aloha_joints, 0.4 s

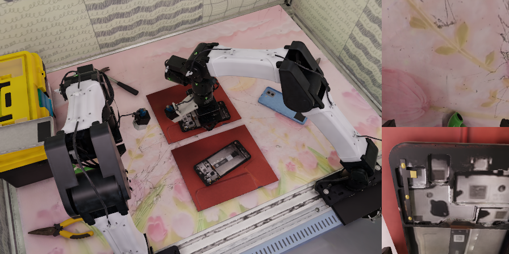R joints 40 140 119 -74 2 -47, 351 -17 22, -5 -6 -100, 100 -6 -4, 89. L joints -6 105 80 -66 -2 85, 330 273 88, -2 1 -100, -100 2 2, 90. Camera -122 236 837, 47 -21 -86, -40 -92 0
[-0.108, 1.825, 1.393, -1.152, -0.033, 1.482, 0.99, 0.694, 2.435, 2.081, -1.283, 0.033, -0.815, 0.99]

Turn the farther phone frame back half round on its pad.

[-0.108, 1.825, 1.393, -1.152, -0.033, 1.482, 1.00, 0.686, 2.402, 2.199, -1.375, 0.020, -0.836, 1.00]
